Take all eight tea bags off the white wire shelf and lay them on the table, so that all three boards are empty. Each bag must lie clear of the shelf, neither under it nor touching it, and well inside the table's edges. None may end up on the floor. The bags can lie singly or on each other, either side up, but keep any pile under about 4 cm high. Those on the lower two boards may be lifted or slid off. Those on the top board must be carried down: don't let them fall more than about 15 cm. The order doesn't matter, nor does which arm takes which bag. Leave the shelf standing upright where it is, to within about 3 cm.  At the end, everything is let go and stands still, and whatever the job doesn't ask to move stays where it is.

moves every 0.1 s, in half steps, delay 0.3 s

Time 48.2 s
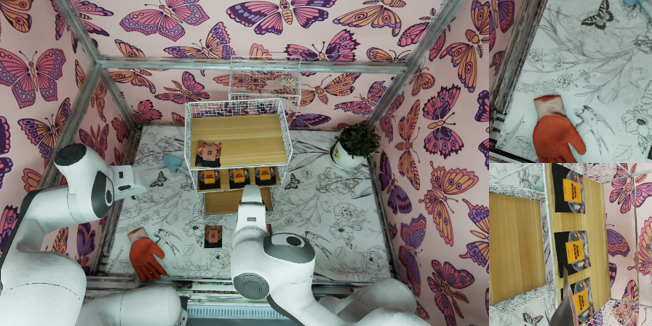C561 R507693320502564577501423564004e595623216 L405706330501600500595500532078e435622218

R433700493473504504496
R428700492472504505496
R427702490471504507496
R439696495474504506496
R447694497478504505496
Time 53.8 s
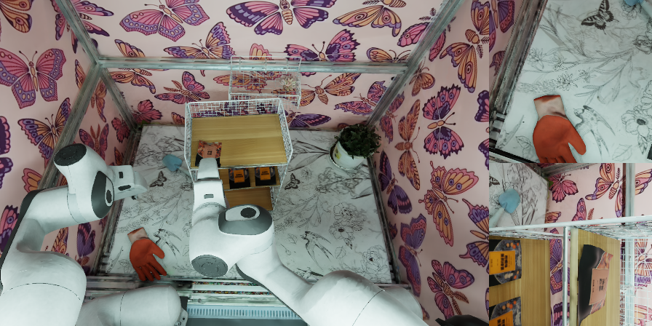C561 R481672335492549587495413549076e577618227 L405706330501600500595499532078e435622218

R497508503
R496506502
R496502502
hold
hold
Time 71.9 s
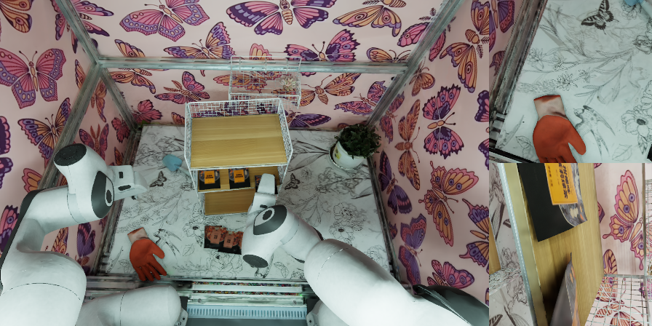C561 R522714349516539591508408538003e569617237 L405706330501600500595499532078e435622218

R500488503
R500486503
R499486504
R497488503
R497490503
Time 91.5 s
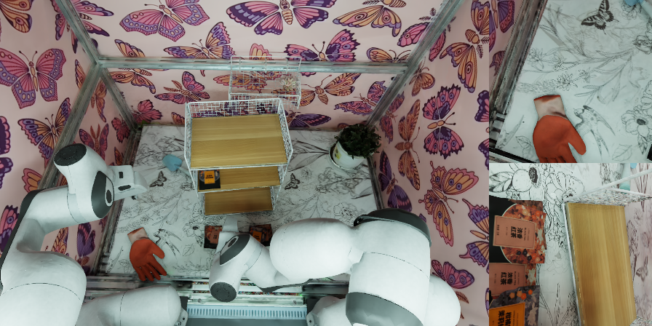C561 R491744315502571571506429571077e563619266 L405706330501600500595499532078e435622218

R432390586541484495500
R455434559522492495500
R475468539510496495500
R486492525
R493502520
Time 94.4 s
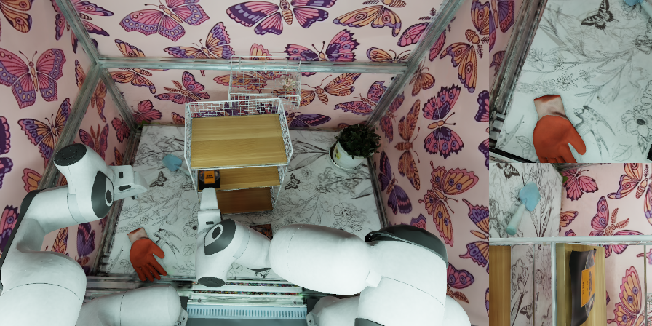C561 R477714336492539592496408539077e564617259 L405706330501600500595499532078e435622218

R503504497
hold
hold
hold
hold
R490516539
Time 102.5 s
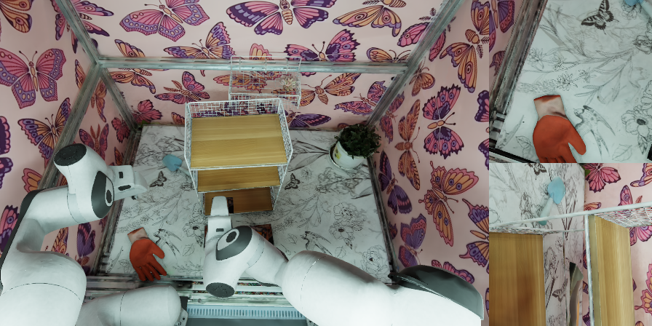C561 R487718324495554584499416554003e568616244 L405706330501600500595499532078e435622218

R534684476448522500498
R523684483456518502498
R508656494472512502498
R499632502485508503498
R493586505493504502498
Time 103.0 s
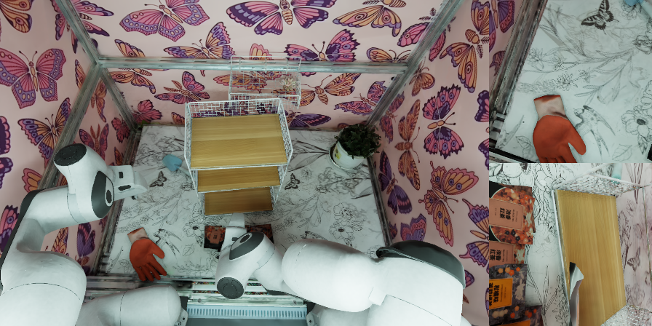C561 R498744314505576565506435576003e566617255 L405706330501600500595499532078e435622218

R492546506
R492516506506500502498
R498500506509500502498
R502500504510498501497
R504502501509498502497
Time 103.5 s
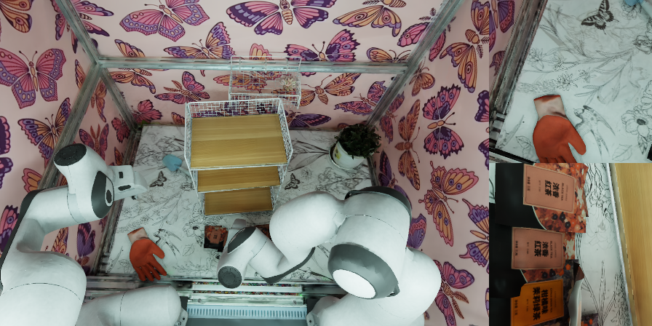C561 R499763313508584554510446583003e561625283 L405706330501600500595499532078e435622218

R504502501507500501497
R506504500
R508504499
R507502498
R507502498
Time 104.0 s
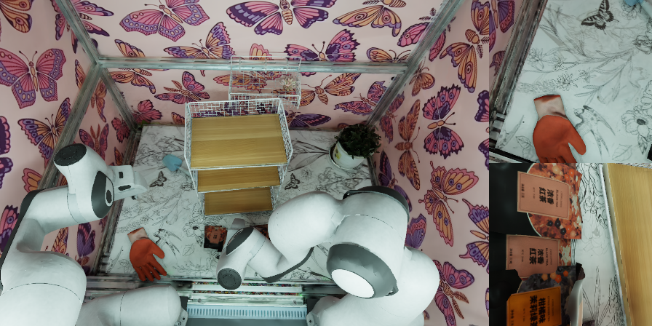C561 R498763314507582557510443581003e560625283 L405706330501600500595499532078e435622218

R504502498
R504500498
hold
R501498498500500500540
R501496498500500500540
R500470482500500500540
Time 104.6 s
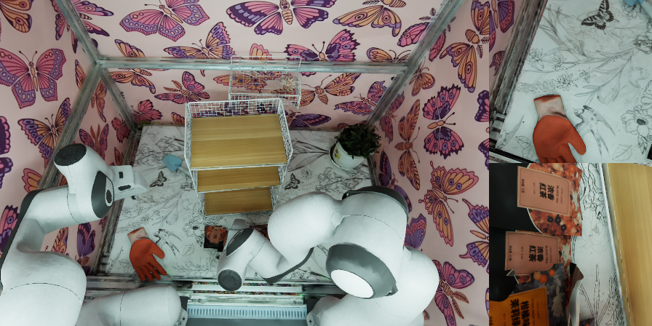C561 R499764314507582557510442581003e560625283 L405706330501600500595499532078e435622218

R494444466499500502540
R502404460492502501532
R515370460487500502520
R540342490480500504500
R564328518478500507500
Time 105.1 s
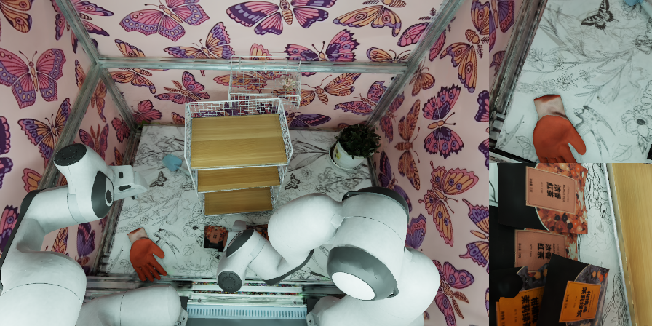C561 R498763311508583555511445582067e561624279 L405706330501600500595499532078e435622218

R573342531479500509500e608476261
R568352531477500512500e619492317
R543386518481498516500e599500377
R520422504488496514500
R506460492495496509500
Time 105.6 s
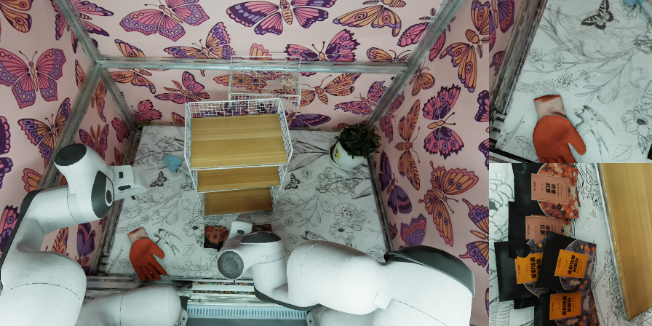C561 R505743310512591540514459590076e569616249 L405706330501600500595499532078e435622218

R499486489
R496492492
R495490496
R494488498
R494488498
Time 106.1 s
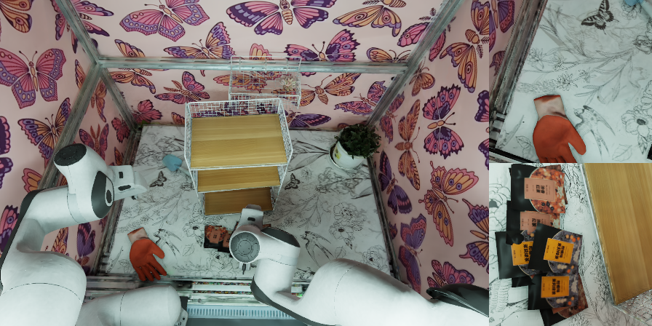C561 R509732311508594534515465592076e579615237 L405706330501600500595499532078e435622218

R494488500
R496488502
R497492500
R499496502
hold
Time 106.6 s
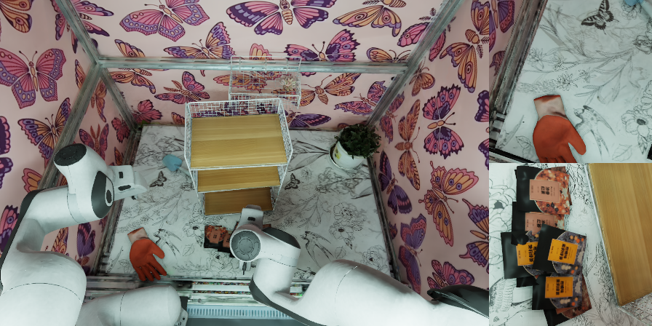C561 R509732311506594533515467593076e580616236 L405706330501600500595499532078e435622218

hold
R501504498
R501504498
R501504498
hold
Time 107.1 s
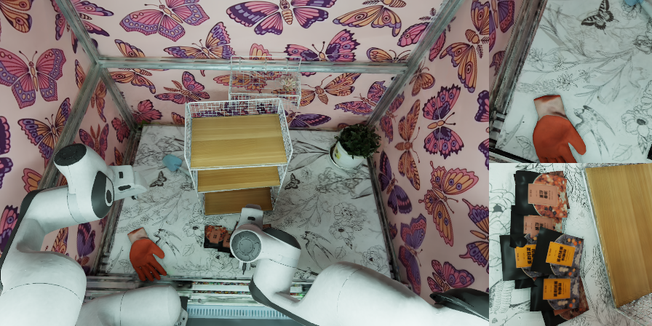C561 R508731311506594534515466593076e580616235 L405706330501600500595499532078e435622218

hold
hold
hold
hold
hold
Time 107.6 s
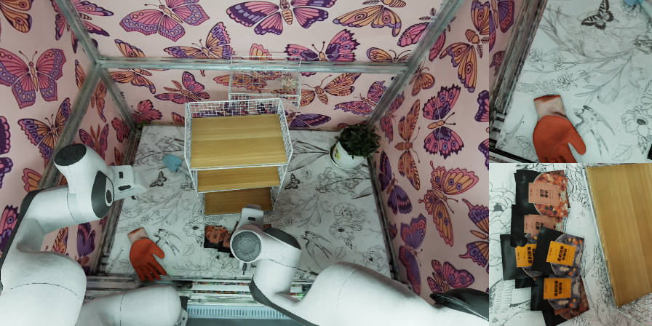C561 R508731311506594534515466593076e580616235 L405706330501600500595499532078e435622218

hold
hold
hold
hold
hold
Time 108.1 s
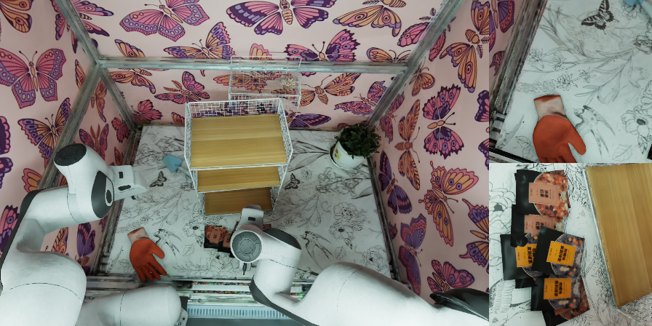C561 R508731311505594534515466593076e580616235 L405706330501600500595499532078e435622218

done
